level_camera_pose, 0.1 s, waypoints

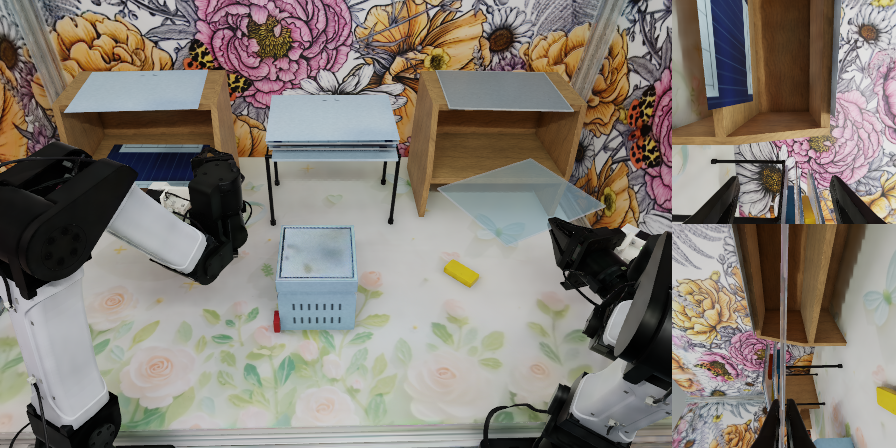R 360 487 556, -29 3 96, -1 100 -3, 3. L -210 477 681, -32 5 95, 3 -100 6, 68. Camera 664, 1 66 75, 100 -2 0
R590622389471503596499600497003 L447619420468505595503400506068

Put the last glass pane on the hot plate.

R582618385452501588504600501000 L442622421467500594500400500068
